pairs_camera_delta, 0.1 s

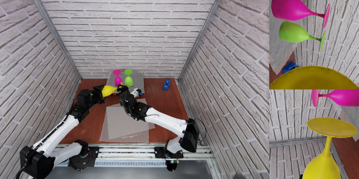R -94 10 710, -40 -53 75, 9 79 61, 85. L -226 11 768, 36 -50 79, -4 -85 -52, 79. Camera 891, 1 -63 -78

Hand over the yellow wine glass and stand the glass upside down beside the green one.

R: position x=+0 y=+4 z=+3 rotation rx=-0.7 ry=+0.8 rz=+0.5 grip=+1 | L: position x=+5 y=-13 z=-14 rotation rx=+3.6 ry=+2.2 rz=-1.1 grip=-4
